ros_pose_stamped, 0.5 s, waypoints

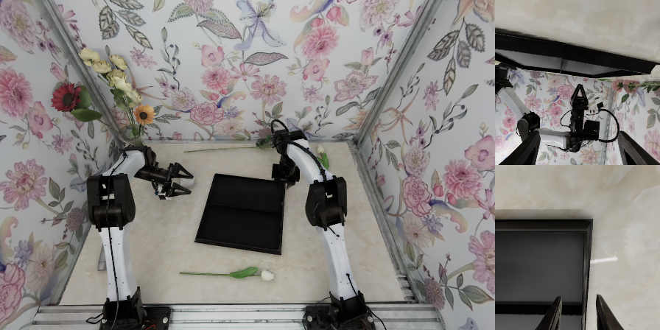R 448 -172 69, -5 0 -100, -15 -99 0, 33. L 431 193 109, -3 -90 -43, 99 3 -14, 76. Camera -104 -22 883, 63 -1 -78, -1 -100 1
right_pose: {position: {x: 0.4483, y: -0.1720, z: 0.0694}, orientation: {x: -0.997, y: 0.076, z: 0.025, w: 0.000}}
right_gripper: {position: 0.0327}
left_pose: {position: {x: 0.4310, y: 0.1926, z: 0.1088}, orientation: {x: 0.560, y: 0.634, z: -0.412, w: 0.339}}
left_gripper: {position: 0.0762}

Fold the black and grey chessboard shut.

right_pose: {position: {x: 0.4489, y: -0.1721, z: 0.0702}, orientation: {x: -0.997, y: 0.076, z: 0.024, w: 0.000}}
right_gripper: {position: 0.0335}
left_pose: {position: {x: 0.4253, y: 0.1885, z: 0.1331}, orientation: {x: 0.531, y: 0.637, z: -0.439, w: 0.346}}
left_gripper: {position: 0.0756}
